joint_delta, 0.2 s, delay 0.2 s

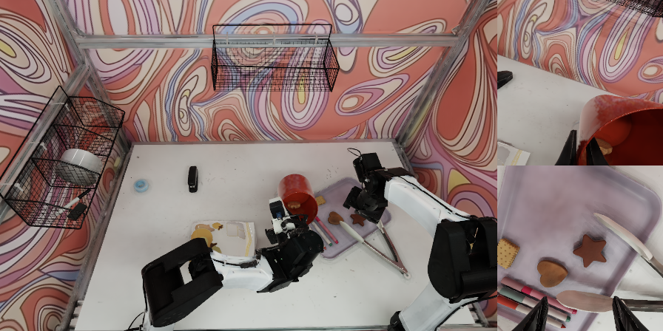R joints 8 98 71 -51 6 42, 352 -275 95, 22 -8 -97, -56 -82 -6, 62. L joints -66 108 57 33 -73 -33, 317 -17 193, 99 13 -9, 15 -95 28, 11. Camera -109 71 890, 64 0 -77, -1 -100 -1

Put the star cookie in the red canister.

R488539501531529480501 L500500500500500500490
